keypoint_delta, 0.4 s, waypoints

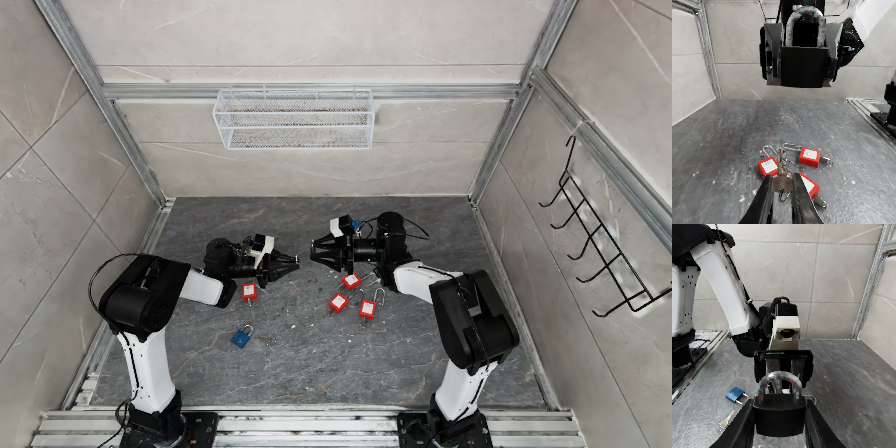R -48 639 460, -100 3 0, 0 -1 100, 32. L -109 714 470, 100 0 7, 7 -1 -100, 16. Camera 880, 0 76 65, 100 0 0

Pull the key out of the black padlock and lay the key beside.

R501502491512564531511566467 L449487503495548538487550524
